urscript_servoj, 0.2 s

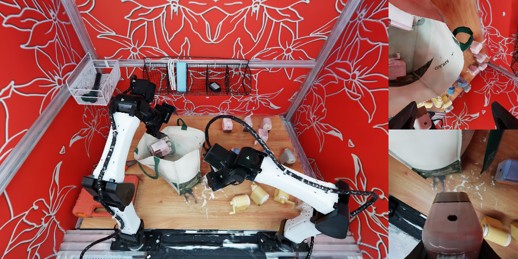R joints 60 89 88 -71 4 33, 172 -18 213, 21 25 -95, 46 -88 -13, 48. L joints -10 100 125 -84 21 -71, 361 166 339, 39 -46 -80, 68 -44 59, 91. Camera -135 67 880, 65 0 -76, 0 -100 0
servoj([1.0549, 1.5467, 1.5386, -1.2430, 0.0617, 0.5820]) # right
rq_move(121) # right
servoj([-0.1740, 1.7430, 2.1747, -1.4638, 0.3697, -1.2340]) # left
rq_move(2) # left

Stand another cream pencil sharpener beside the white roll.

servoj([1.0612, 1.5799, 1.4629, -1.2757, 0.0314, 0.5261]) # right
rq_move(239) # right
servoj([-0.2090, 1.8034, 2.1514, -1.4809, 0.3162, -1.2473]) # left
rq_move(1) # left
